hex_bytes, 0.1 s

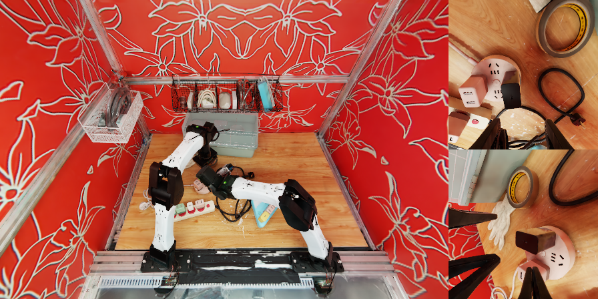R -77 769 463, -28 68 67, 58 68 -45, 0. L -90 744 520, 4 100 6, 69 -7 72, 48. Camera 883, -1 77 64, 100 1 0

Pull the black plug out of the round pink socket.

7E17F580F8047F1818FFF7F980080D80E7E37FA7BD
